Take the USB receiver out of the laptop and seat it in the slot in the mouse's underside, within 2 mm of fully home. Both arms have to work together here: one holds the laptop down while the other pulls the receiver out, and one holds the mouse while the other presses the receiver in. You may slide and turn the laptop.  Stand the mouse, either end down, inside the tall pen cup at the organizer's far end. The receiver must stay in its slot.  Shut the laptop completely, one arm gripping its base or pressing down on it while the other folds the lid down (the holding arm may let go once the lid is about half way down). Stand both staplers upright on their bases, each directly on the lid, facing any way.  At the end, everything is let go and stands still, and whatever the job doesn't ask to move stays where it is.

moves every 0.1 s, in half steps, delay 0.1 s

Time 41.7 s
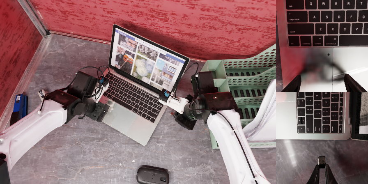C567 R537677299470595512547504588013 L462687314516595527586500449076

R492452397495482495490 L512426491510522479500
R488460396497482495490 L518422481514526474500
R487460402499482496490 L523422474518530471500
R490464404501484496490 L529424466519532469500
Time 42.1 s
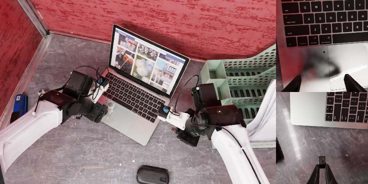C567 R536674284471596505542507591013 L462684312525593526582494443076

R490468406503484495490 L537428467519532469500
R492472405503484495490 L540430462521532468500
R490480404501482496490 L547430456521532466500
R490486406501482496490 L552430449523532466500
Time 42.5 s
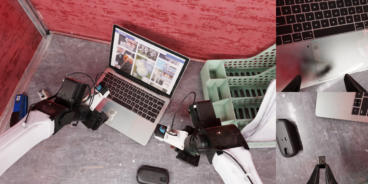C567 R533671268473596502535508594013 L466682304541588526572487432076

R492494403499482496490 L556428448523532466500
R493510407499478494490 L561430438523534466500
R496524413497474495490 L566430433524536463500
R496532421497472495490 L563434434525534465500
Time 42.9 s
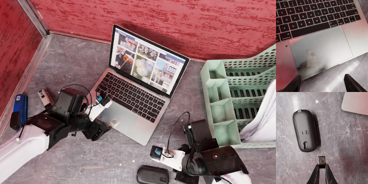C567 R531674255476597496525510596013 L473680294554581524560482422076

R500520447499480496490 L564434432524534463500
R501502471501486498490 L566434431524534463500
R504488489506492499490 L564436432524532463500
R504486491506494501490 L564438430524534463500
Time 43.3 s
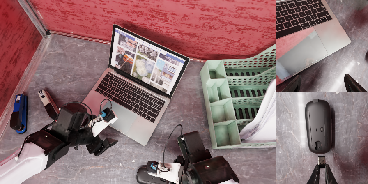C567 R531677251477597494520511597013 L479678284565573520548480415076

R504486489 L564438430524534462500
R503486487 L561440434524532463500
R505490485 L562442432524532462500
R503496487 L563442428523532460500
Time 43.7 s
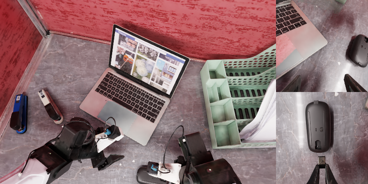C567 R531675251477597497518507598013 L487678273575564514533481407076

R504502489 L556442440522528462500
R503504493 L552442443521530460500
R501502496 L550440451523530460500
R501502496 L546448450521530460500
